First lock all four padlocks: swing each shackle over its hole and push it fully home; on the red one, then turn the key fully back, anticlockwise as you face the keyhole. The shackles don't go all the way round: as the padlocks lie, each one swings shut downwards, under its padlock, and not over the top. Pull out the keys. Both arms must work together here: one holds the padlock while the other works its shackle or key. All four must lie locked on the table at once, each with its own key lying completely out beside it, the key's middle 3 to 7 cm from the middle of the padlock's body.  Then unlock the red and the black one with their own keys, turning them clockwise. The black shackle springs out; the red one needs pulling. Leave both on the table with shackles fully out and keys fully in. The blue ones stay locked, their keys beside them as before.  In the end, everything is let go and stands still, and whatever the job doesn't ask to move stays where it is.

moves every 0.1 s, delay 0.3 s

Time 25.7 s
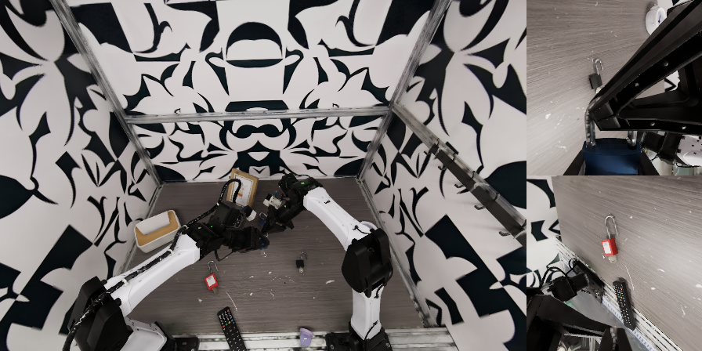C546 R499670346431569480568572512005 L500665333576563517565426483037

R500495490499501497496 L501492511505497500490
R500495490499501497496 L501492512505497500490
R501494490498502497496 L501491512505497500490
R501493491499501497496 L502491512506497500490
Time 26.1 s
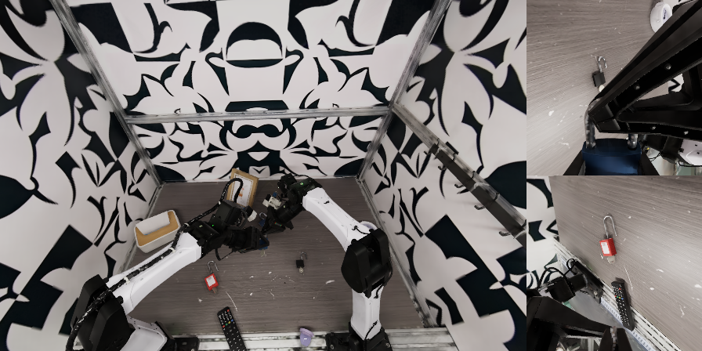C546 R499670346431570480569571512005 L500666332574565516567428484037

R501493491499501497496 L502490512506497500490
R502493492498502497496 L502491509505497500490
R502495494497502498496 L502493508504498500490
R501496494497502497496 L501495508504497501490
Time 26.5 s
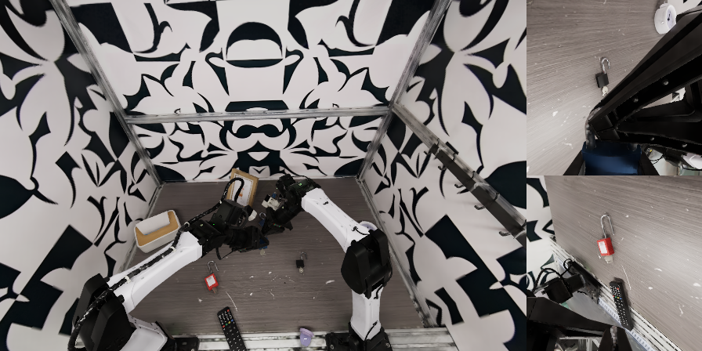C546 R498670345433572480571569512005 L500666333573566518569429484037

R501497494497502497496 L501496509504497501490
R501498494497502498496 L501496509504498500490
R501499493496501499496 L501496510504498499490
R501499492496501500496 L501496511504498498490
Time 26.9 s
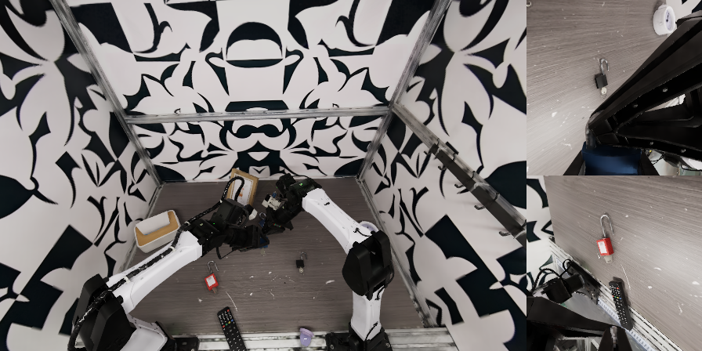C546 R499669344434573482572569513005 L500665333572567518569429483037

R501499491496501501496 L501496511504498497490
R500500491496501502496 L501496511503498496490
R500500491496500503496 L501496511503498495490
R500500491496500503496 L501496512503498494490
R500500491496499504496 L500496512503498494490
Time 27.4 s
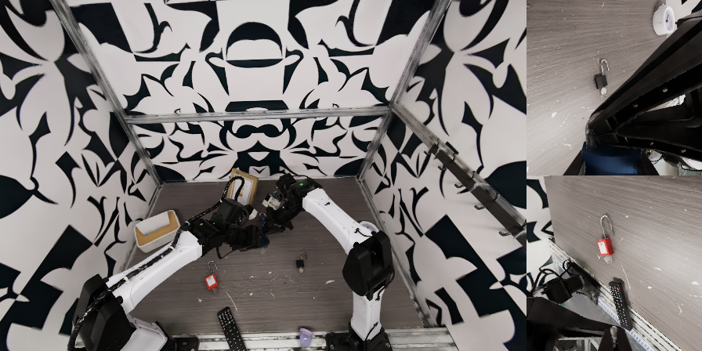C546 R499669344434573482572569513005 L500665333572567518569430483037

R500499494496500503496 L500496509503498495490
R500497498496500503496 L500496506504498496490
R500497498496499503496 L500496506504497496490
R500496501496500502496 L499496503504497497490
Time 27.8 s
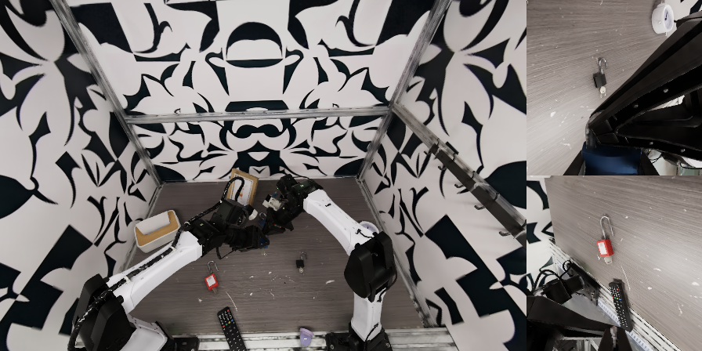C546 R499669344433572483571569513005 L501665333573566517568429483037

R499495503495500501496 L499497500503497498490
R499496505495500501496 L498498498503497499490
R498499507494500502496 L497502496502498500490
R498502507493501502496 L496506492
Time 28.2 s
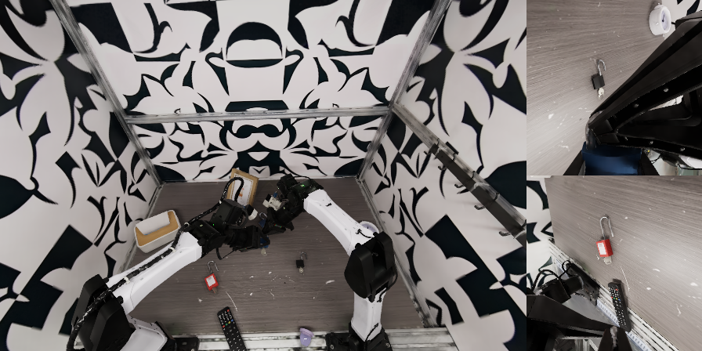C546 R499669344434573483572568514005 L501664333574564518567428482037

R498503507493502502496 L496507492
R499503506493503503496 L496507491
R499503506493503503496 L496507491
R499503506493503503496 L496507491
